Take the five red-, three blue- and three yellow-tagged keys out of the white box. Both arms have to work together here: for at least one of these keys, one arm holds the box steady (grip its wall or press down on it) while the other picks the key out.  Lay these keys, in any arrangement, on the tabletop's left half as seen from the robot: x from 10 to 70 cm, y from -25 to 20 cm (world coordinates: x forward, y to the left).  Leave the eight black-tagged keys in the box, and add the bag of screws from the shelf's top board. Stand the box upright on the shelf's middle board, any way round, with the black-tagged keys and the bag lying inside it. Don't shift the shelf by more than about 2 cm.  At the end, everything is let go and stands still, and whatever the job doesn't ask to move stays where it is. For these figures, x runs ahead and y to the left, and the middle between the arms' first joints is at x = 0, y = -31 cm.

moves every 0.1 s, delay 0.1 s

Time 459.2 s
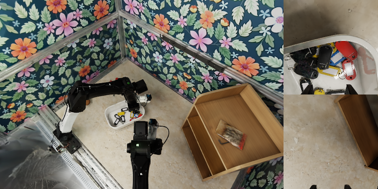C556 R524699313549582530587458473033 L493731380515599500520497402034

L493502506502498502500
L493502505502498502500
L494501504
L496500503
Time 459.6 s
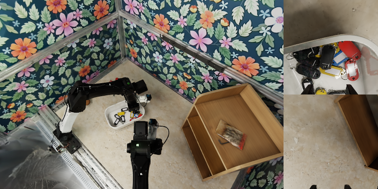C556 R524699313549582530587458473033 L492732380514599502521499402034

L498498503
L499497501
L500497500
L500497499
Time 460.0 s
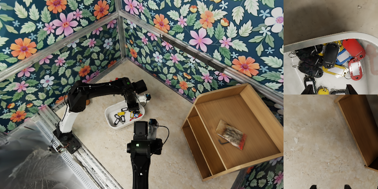C556 R524699313549582530587458473033 L491733381513599503522500402034

L501497499
L501497499
L501497499
L501497499
L501497499
L501497499
L501497499
L501497499
L500497499
L501497499
L500498500
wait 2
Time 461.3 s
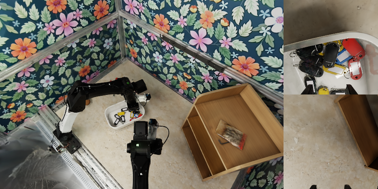C556 R524699313549582530587458473033 L491732381514599503522500402034

hold
L501514500
L502525501
L502529501
L504530501
L506529502
